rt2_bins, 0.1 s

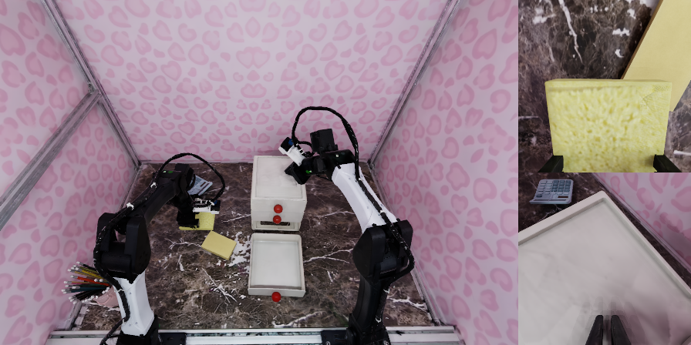R 489 -126 238, 46 55 -70, 79 -61 3, 8. L 385 209 85, 0 -22 -98, -100 0 0, 62. Camera -78 -12 896, 65 -1 -76, -1 -100 0

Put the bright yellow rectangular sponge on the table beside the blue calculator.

0 128 128 128 128 128 128 235 137 135 125 128 128 127 101
